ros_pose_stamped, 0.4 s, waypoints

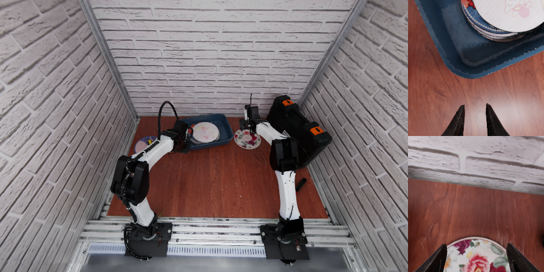R 640 -217 79, 71 -3 -70, 9 -99 13, 70. L 396 183 119, 42 -7 -90, -18 -98 0, 26. Camera -127 59 886, 63 1 -78, 2 -100 1
right_pose: {position: {x: 0.6395, y: -0.2171, z: 0.0787}, orientation: {x: 0.919, y: 0.067, z: 0.385, w: 0.042}}
right_gripper: {position: 0.0700}
left_pose: {position: {x: 0.3964, y: 0.1826, z: 0.1189}, orientation: {x: 0.971, y: -0.086, z: 0.220, w: 0.019}}
left_gripper: {position: 0.0264}

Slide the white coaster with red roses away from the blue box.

right_pose: {position: {x: 0.6607, y: -0.2391, z: 0.0257}, orientation: {x: 0.922, y: -0.044, z: 0.384, w: 0.026}}
right_gripper: {position: 0.0696}
left_pose: {position: {x: 0.3963, y: 0.1826, z: 0.1190}, orientation: {x: 0.971, y: -0.086, z: 0.221, w: 0.019}}
left_gripper: {position: 0.0266}
